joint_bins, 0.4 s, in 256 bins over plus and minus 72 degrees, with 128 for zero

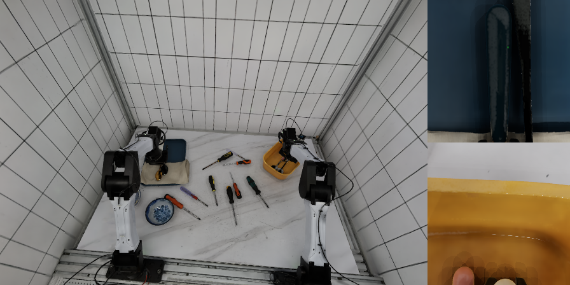R joints -1 144 116 -34 24 34, 585 -373 18, 43 -41 -80, -65 -76 4, 14. L joints 4 125 94 -45 0 -2, 472 334 22, 24 1 -97, 9 -100 1, 16. Camera -107 21 857, 67 4 -74, 8 -100 2

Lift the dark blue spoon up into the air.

128 128 128 128 128 128 71 128 128 128 129 128 128 0
